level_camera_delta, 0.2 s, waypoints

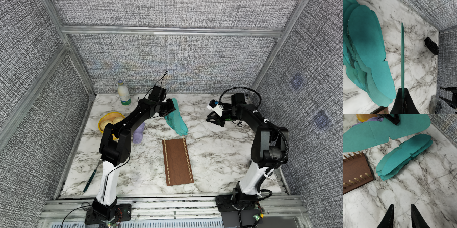R 232 754 558, -73 62 29, 38 1 93, 24. L 32 749 616, 59 67 44, 74 -68 5, 2. Camera 896, 2 79 61, 100 -3 0

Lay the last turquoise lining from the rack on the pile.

R500500500500500500501 L501518550504471483498
